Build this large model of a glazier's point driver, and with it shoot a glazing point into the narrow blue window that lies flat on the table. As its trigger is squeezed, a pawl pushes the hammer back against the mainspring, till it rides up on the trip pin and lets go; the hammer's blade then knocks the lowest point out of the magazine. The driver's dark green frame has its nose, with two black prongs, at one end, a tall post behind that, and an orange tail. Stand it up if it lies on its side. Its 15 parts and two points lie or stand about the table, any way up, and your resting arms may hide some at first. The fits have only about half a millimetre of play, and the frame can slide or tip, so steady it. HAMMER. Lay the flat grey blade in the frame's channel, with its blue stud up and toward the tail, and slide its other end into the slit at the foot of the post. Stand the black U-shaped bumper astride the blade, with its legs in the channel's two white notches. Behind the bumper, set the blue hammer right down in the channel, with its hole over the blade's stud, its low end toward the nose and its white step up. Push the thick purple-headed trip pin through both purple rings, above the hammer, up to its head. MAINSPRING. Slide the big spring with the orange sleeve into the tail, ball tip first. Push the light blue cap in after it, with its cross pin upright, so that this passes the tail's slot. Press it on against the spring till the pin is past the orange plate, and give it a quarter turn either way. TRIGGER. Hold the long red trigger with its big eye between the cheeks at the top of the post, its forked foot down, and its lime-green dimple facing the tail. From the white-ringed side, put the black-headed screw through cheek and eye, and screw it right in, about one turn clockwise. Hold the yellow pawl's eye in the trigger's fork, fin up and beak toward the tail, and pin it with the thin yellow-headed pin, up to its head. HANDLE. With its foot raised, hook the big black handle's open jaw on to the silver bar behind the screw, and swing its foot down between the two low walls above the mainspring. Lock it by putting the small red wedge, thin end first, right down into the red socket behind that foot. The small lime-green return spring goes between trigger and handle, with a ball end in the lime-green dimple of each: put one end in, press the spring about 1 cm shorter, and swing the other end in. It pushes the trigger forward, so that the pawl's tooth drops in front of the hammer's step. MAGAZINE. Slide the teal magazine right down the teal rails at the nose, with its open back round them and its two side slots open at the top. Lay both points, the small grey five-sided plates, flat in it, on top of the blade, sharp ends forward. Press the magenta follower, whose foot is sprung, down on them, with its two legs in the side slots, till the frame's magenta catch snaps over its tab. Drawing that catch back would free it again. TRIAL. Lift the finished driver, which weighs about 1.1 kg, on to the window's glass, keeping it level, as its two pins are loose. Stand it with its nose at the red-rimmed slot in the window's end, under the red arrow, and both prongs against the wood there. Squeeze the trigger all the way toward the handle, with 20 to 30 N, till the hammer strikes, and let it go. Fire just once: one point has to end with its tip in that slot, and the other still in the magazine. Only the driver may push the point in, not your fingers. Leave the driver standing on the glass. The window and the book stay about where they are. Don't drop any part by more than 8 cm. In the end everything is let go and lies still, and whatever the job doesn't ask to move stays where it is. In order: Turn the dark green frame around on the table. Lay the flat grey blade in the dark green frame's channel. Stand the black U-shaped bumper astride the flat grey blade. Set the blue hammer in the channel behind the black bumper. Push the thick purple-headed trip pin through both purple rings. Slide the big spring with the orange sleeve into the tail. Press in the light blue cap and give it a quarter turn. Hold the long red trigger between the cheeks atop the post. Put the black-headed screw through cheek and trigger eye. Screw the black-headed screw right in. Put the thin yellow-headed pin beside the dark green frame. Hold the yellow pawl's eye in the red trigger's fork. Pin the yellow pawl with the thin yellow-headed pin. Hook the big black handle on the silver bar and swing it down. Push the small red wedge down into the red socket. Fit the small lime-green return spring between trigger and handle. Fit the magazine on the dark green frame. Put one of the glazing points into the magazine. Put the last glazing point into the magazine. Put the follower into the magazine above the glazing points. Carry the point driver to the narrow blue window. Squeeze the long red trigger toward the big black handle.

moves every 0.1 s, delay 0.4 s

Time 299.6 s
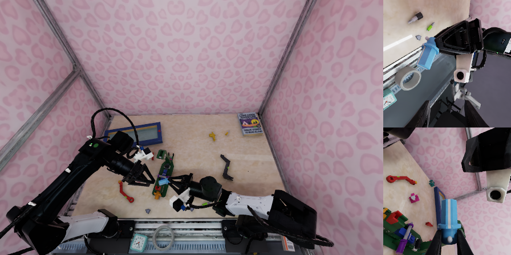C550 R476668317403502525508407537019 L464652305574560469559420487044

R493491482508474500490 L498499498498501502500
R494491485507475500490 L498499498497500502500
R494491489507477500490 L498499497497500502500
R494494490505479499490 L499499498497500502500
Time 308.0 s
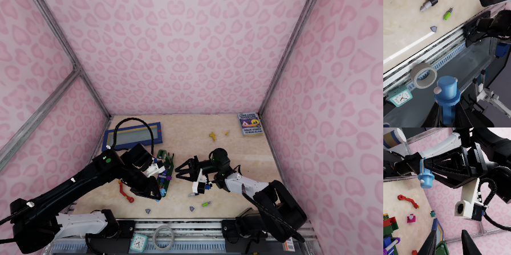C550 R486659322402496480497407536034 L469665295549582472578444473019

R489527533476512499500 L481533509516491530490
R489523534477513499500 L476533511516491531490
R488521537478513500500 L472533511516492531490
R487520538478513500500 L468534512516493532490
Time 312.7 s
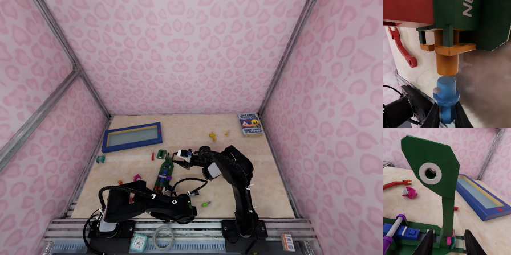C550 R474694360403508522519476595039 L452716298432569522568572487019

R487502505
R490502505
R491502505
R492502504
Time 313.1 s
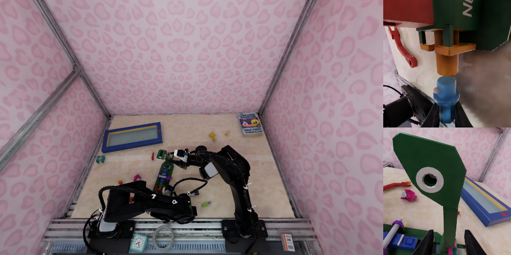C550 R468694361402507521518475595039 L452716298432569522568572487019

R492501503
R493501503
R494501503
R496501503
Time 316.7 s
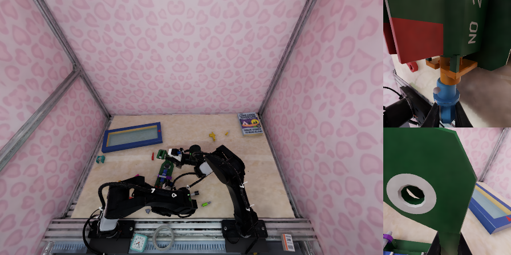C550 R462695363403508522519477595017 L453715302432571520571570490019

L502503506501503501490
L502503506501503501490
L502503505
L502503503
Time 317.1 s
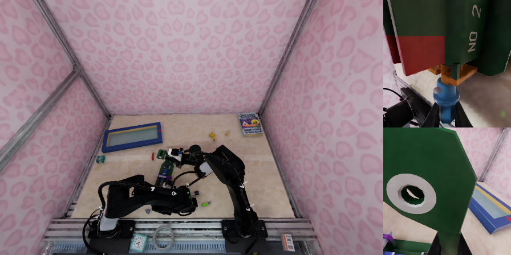C550 R462695363403508522519477595017 L453715303432571520571570489019

L501503502
L500503500
hold
hold
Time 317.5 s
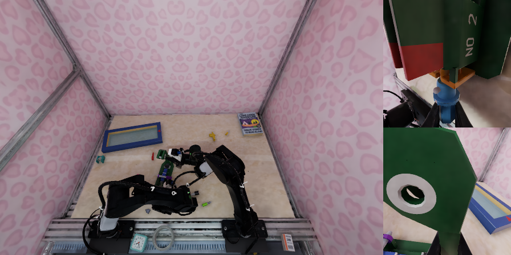C550 R462695363403508522519477595017 L454715304433571522570570488019

hold
hold
L500500502
L500500504
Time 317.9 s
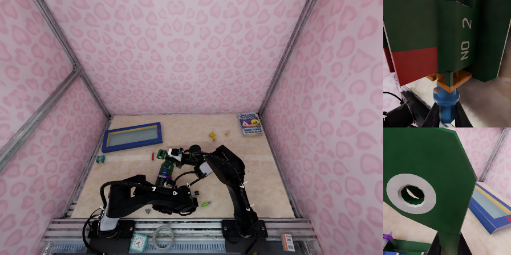C550 R462695363403508522519477595017 L454716305433570522570571488019

L501500506
L502499508
L502499509
L502499509
L500499507
L500499504
L500499502
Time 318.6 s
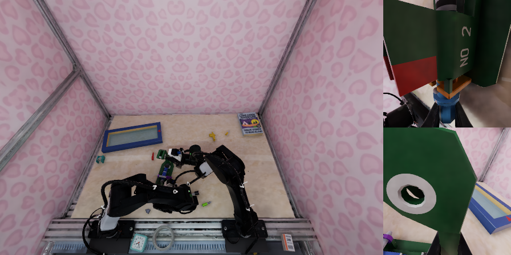C550 R462695363403508522519477595017 L454716306433571521570570488019

L500499502
L500499502
hold
hold
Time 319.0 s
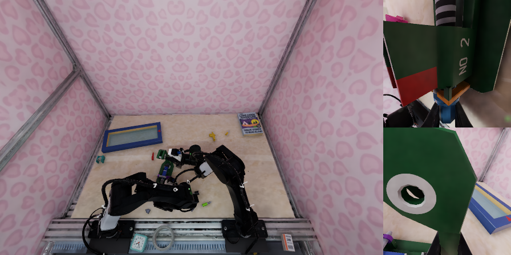C550 R462695363403508522519477595017 L455716308432571521570571488019

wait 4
L500500503
L500499504
L501499505501501500490
L501499506
R500500499 L501499506502502500490
L502499507503502500490
R500500497500499500490 L502499508503502500490
R499500496 L502499509503502499490
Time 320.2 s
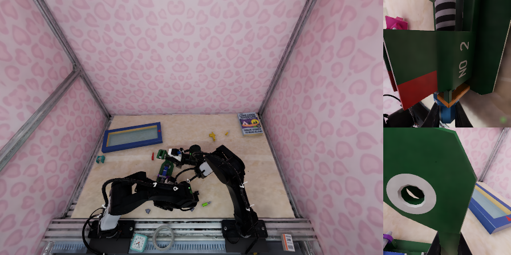C550 R462695363403508522519477595017 L455716308432571521570570488019

R499500496500498500490 L502499508503502499490
R499501495 L502499506503502499490
R498501494 L502499506503502499490
R498501494 L502499506503502499490
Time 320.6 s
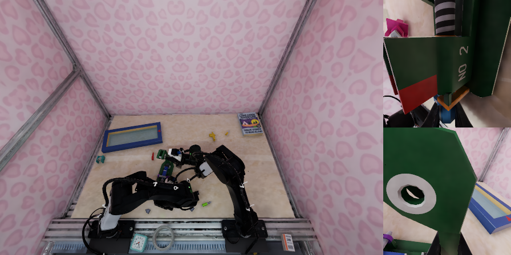C550 R463695363403508522520477595017 L455716309432570521570571488019

R498501494 L502499506503502499490
R498501494 L502499505503502499490
R498501494 L502499505503502499490
R499501494 L502499505503502499490
R499501494 L502499505503501499490
R499501494 L502500505503501499490
R499501495 L502500505503501499490
R499501495 L502500505503501499490
R499501495 L502500504503501499490
R499501495 L502500504503501499490
R499501495 L502500504503501499490
R499501495 L502500504
R498501495 L502500504
R499501495 L502500504502501497490
R499501495 L502500504501501494490
R498501495 L503500504500501488490
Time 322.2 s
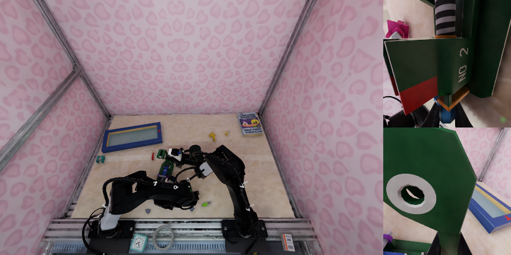C550 R463695363403508523520477595017 L454716310432570522569571488019

R498501495500497500490 L504500503499500483490
R498501495500497500490 L504500503497499479490
R498501494500496500490 L506501502496498476490
R498501493500496500490 L507500501495498475490
R498501493500495500490 L508500500495498474490
R498501493500495500490 L508500500494499475490
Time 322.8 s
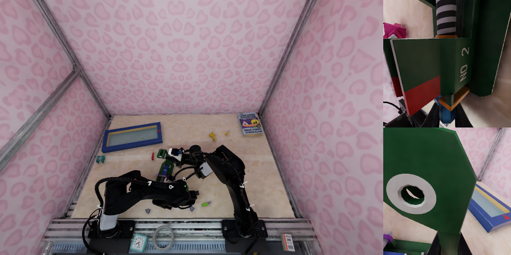C550 R463695364403508524522477595017 L454716310440577523576563486019

R498501493500495500490 L508500500494499475490
R498501493500495500490 L509499501494499474490
R498501493500495500490 L509499501494499474490
R498501493500495500490 L510499501495499474490
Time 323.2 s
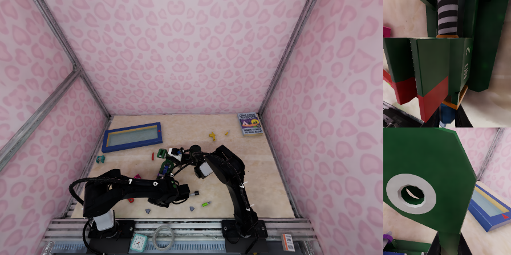C550 R463695364403508525522477595017 L454716311459589519589544484019

R498501493500495500490 L510499501495500474490
R498501493500495500490 L510498502495500474490
R498501493500495500490 L511498502495500473490
R498501493500495500490 L511498502495500473490
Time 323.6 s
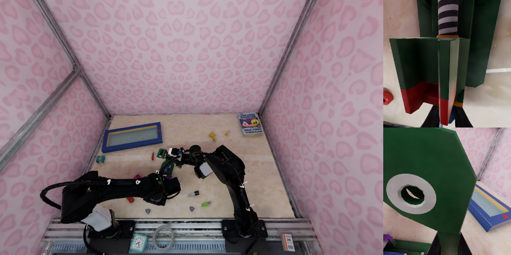C550 R463695364403508525522477595017 L454716311481597514596521482019

R498500493500495500490 L510497501495501474490
R498501493500495500490 L510497501495501474490
R498501493500495500490 L511497501495501473490
R498501493500495500490 L511496501495501473490
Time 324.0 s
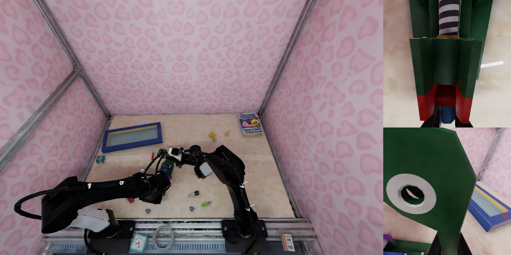C550 R463695364403508525523477595017 L454715311503599509598498482019

R498501493500495500490 L511496501495502473490
R498501493500495500490 L511496501496502473490
R499501493500495500490 L511496501496503472490
R499501493500495500490 L511496501497503472490
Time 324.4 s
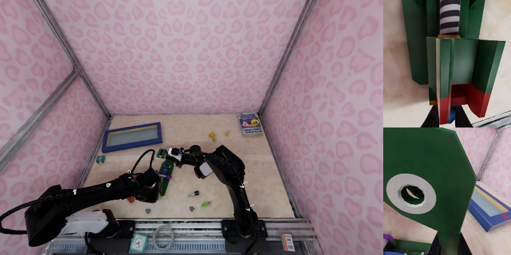C550 R463695364404508525523477595017 L454715310525597505596476484019

R498501493500495500490 L510496501497503472490
R498501493500495500490 L510496501497503473490
R499501493500495500490 L510495501498503473490
R499501493500495500490 L510495501499503477490
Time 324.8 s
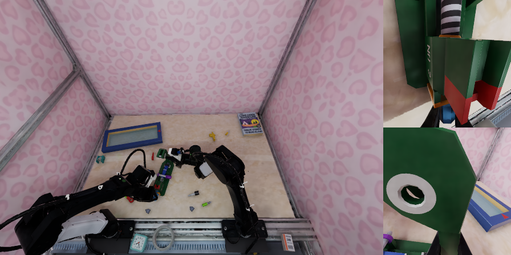C550 R463695364404508525523477595017 L455715310544590500589457486019

R499501493500495500490 L510496501500503481490
R498501493500495500490 L509496501501502486490
R498501493500495500490 L509496501501502489490
R498501493500495500490 L509496501502502491490
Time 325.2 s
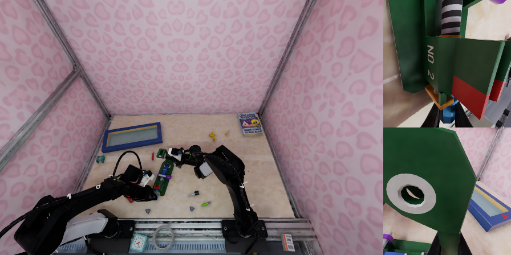C550 R463695364404508525523477595017 L455715310562578496578438489019

R499501493500495500490 L509496501501502491490
R499501493500495500490 L509496501501502492490
R499501493500495500490 L509496501501502492490
R498501493500495500490 L509496501502502492490
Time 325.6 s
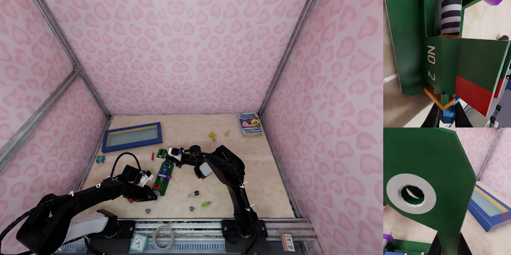C550 R463695364404508525523477595017 L455714310567574495573432489019

R498501493500495500490 L509496501502502492490
R499501493500495500490 L509496501502502492490
R499501493500495500490 L509496501501502492490
R498501493500495500490 L509496501502502492490
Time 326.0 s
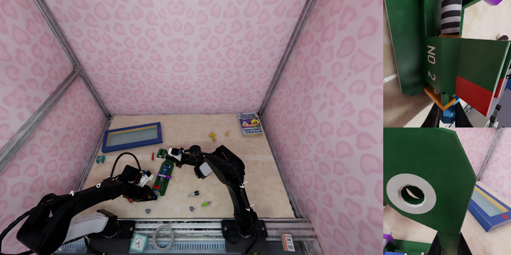C550 R463695364404508525523477595017 L455714310568573495573432489019

R498501493500495500490 L509496501502502492490
R499501493500495500490 L509496501501502492490
R499500495500496500490 L507497501501501494490
R499500497500498500490 L504498501501501496490
R499500499 L502499501500500498490
R500500500500500500490 L500500501500500500490
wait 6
L501500501500500499514
L501500501500499499512
L501500501500499499510
L505496498499501496500
L505496498499501496500
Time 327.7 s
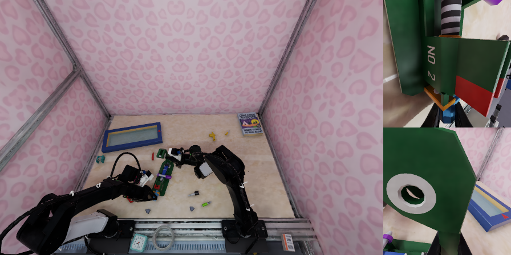C550 R463695364404508525523477595017 L455715310567574495573433489020

L505496498499501496500
L505496499499501496500
L505496499499501496500
L505496499499501496500
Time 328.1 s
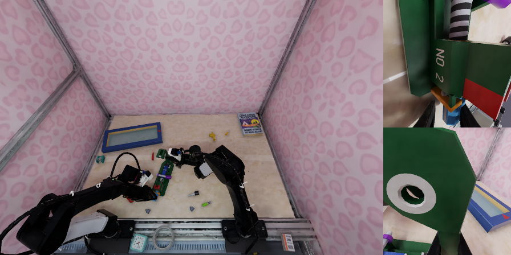C550 R463695364404508525523477595017 L453716311565576496575435490031

L504496499500501496500
L504497499500501497500
L503497498500501497500
R501500502 L503498498
R501500502 L503498498
R501500502 L503498498
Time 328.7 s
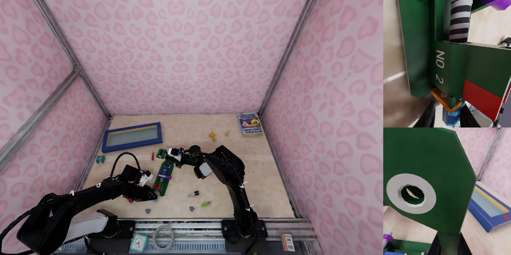C550 R462695364403508524522477595017 L454715311566575497575434490031

R501500503 L502498499
R501500503 L502498499
R501500503 L502499500
R501500503 L501499500
R501500503
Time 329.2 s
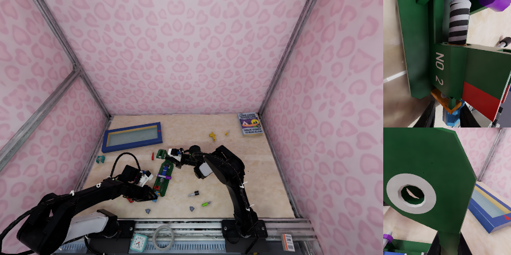C550 R462695363403508524521477595017 L454715311566575496574434490031

R501500503
R501500503
R500500502
R500500501500500500490
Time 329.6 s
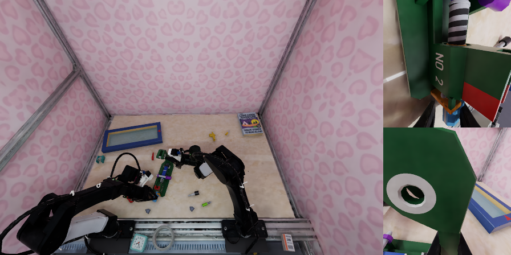C550 R462695363403508523521477595017 L454715311567574496573433490031

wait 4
R500500501500500500526
R500500501500500500526
R500500501500501500521
R502499507500504500500
R503499509500505500500
R503499509500505500500
R503499508500504500500
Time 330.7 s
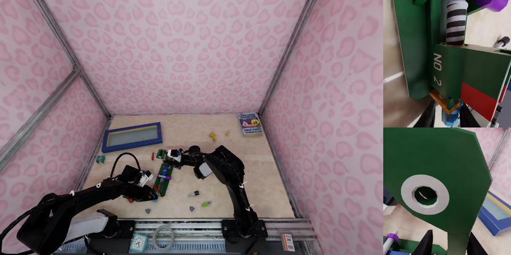C550 R461696361402508519517477596041 L454715311567574496573433490031

R502499507500504500500
R501499505
R500499503
hold
hold
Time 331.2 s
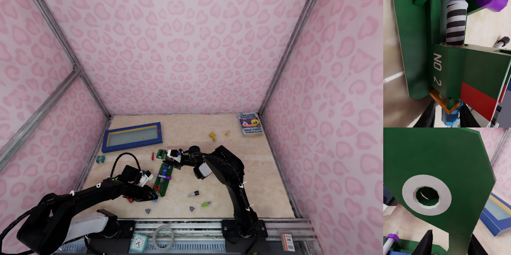C550 R462696361402508521518477596041 L454715311567574496573433490031

hold
hold
R505498500 L497496500
R511498500 L494493500
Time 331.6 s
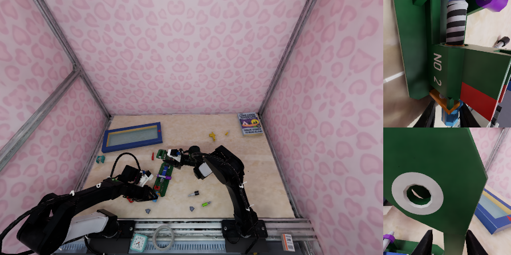C550 R462696362403508523520477595041 L454715311567574496573433490031

R519497497 L488487500
R526495496 L484483499
R525488496501501500500 L482482499497497503500
R522479497502503500500 L481485496495495505500
R518475500499506497500 L479491493493490508500
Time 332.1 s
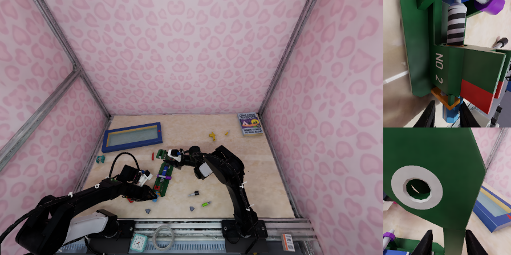C550 R464698362403510524521479595041 L452714312568574498573433490031

R518479504496510494500 L476496495492486512500
R520487508492514490500 L473498497491482514500
R523494510488517488500 L471498500490478516500
R522501511486518486500 L469499502489476516500
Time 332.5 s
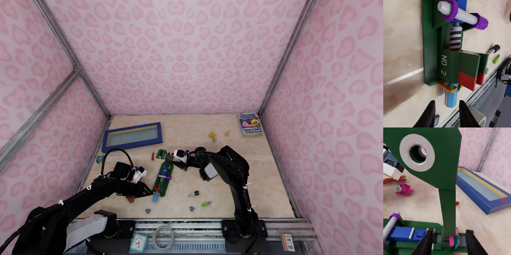C550 R472697362405514527525482595041 L447708314566575505575434493031

R520505510485519485500 L468499502489475516500
R517508511484519484500 L467499502490474516500
R515506513484520485500 L467499502491474516500
R510500512488517488500 L468498502491475516500
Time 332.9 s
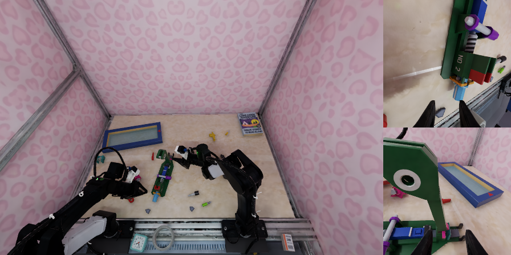C550 R477692364411525539536486592041 L440707316555582513582443509031

R508497510490514491500 L467498503491474516500
R506495506494509495500 L467498503491474516500
R503491504497506498500 L465498502491473517500
R500487503 L467499501492474518500
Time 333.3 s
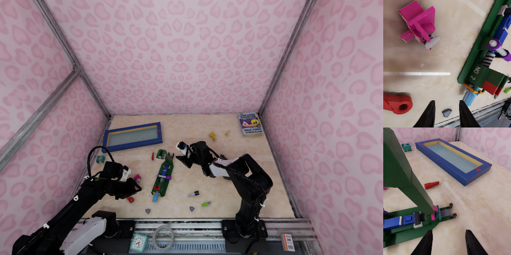C550 R482696368425545549551493585041 L432706318540589520584455530031

R498483503502501502500 L468499500494474519500
R496479503504500503500 L473503495497476520500
R495478504504500504500 L477504492499478521500
R495479504504500504500 L479507490500480522500
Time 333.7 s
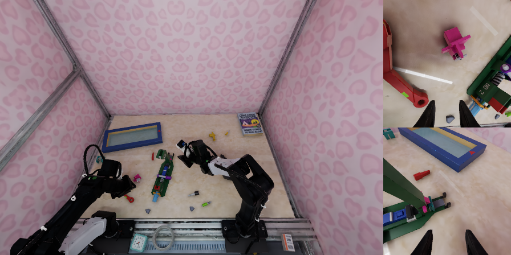C550 R485700368433555550558495582041 L424705321523594524580467551031

R496486503503499503500 L478510487500480522500
R498495501 L479511487499483518500
L478510488500483518500
L479508489501484518500
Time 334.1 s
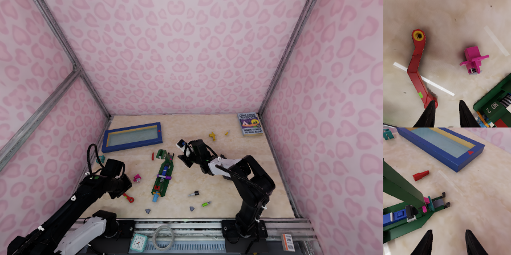C550 R484697369432552552558495581041 L420705322504596527574479564031

L481507489500487516500
L480507488500487517500
L479507488501486518500
L481506488501489516500
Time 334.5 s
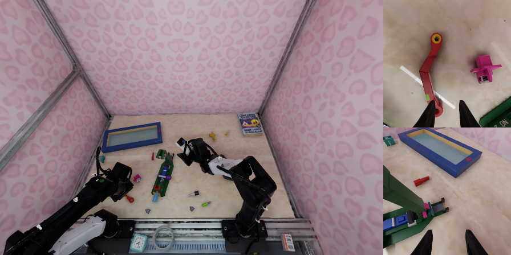C550 R484695369432551552558494581041 L418707320489595529569486571031

L480504489501489515500
L480502490501490514500
L483501491500493513500
L484501492499495511500
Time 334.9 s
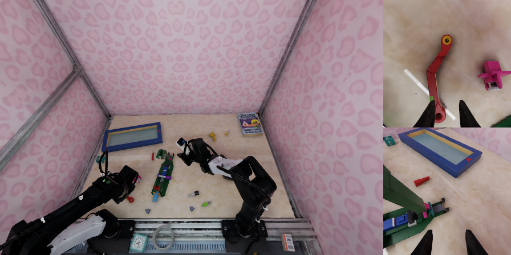C550 R484695369432551552558495581041 L417710319478593529564492577031

R501502499 L484501492499496510500
R501502499 L485500492498498509500
R500502499 L486500492498498509500
R500502499 L488500493498499508500
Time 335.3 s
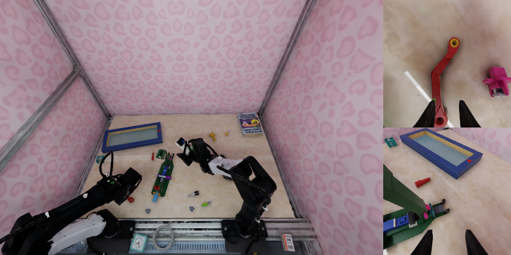C550 R483695369431550552558495582041 L416710319472591529559492581031

R501502500 L491500494498499506500
R501502500 L494500496499500503500
R501502500 L497500498
R500502499
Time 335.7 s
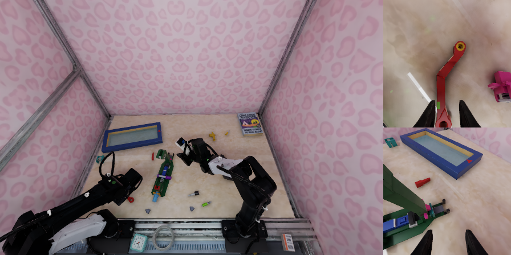C550 R483695369431550552558495582041 L414710318468590529557494582031

R500502499
R500502499
R501502500
R501502500 L499499503499502499500
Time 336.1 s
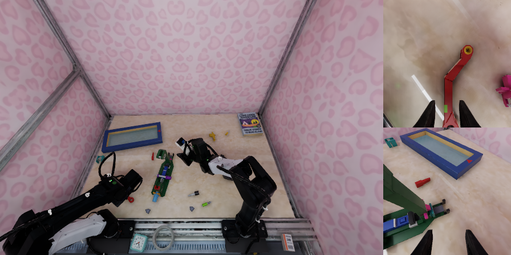C550 R483695369431550552558495582041 L412710316464589527557498582031

R501502500 L498498505498503498500
R500502499 L496495511497508496500
R500502499 L497492516495512493500
R501502500 L499489522494518490500
R501502500 L502486527493523488500
L504484532493527486500
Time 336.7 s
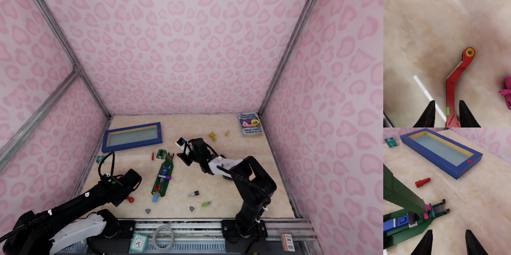C550 R483695369431550552558494582041 L410710317463589525558501582031

R500502499 L505484533494528486500
L508488528496525488500
L509491523497525487500
L508493520497526486500
